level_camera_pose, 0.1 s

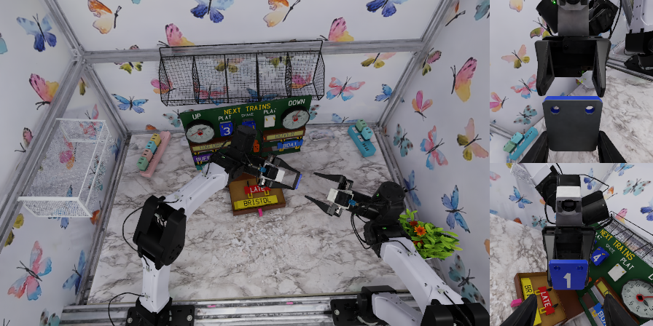R 176 666 377, -90 1 44, 36 -55 75, 65. L 124 682 410, 94 18 -30, -35 55 -76, 44. Camera 945, -2 82 57, 100 2 0
R544666344410501544536445575065 L531670353594518470465555424044

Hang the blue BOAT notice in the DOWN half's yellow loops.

R544665342408499540534447578066 L531670353594518470465555424032
